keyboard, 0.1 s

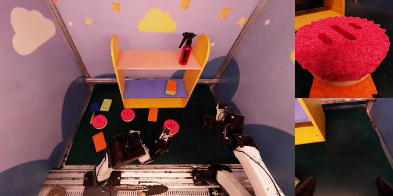R 406 623 345, 11 62 78, 99 0 -14, 96. L 143 781 301, 54 38 75, 81 0 -59, 58. Camera 799, 1 78 63, 100 -1 0

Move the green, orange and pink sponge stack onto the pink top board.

L> a1 r13 w1 x41
